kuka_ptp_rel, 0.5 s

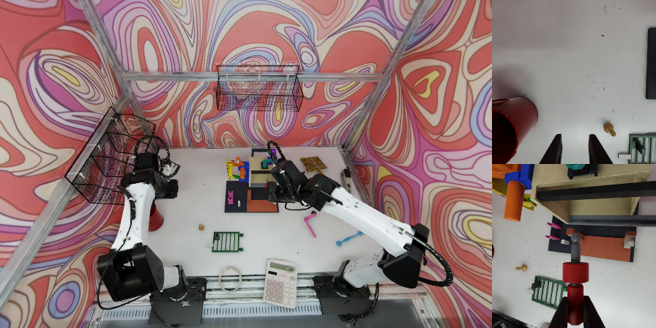R joints 49 84 83 -52 8 45, 270 -39 249, 49 35 -80, 10 -93 -34, 12. L joints 12 79 74 -62 7 11, 309 347 201, 41 -5 -91, 0 -100 5, 22. Camera -123 65 890, 64 -2 -77, -2 -100 1

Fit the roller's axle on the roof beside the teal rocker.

R: PTP_REL {A1 -1.07, A2 0.11, A3 -1.05, A4 4.14, A5 -1.38, A6 2.86}
R: GRIP(0.0)
L: GRIP(23.1)
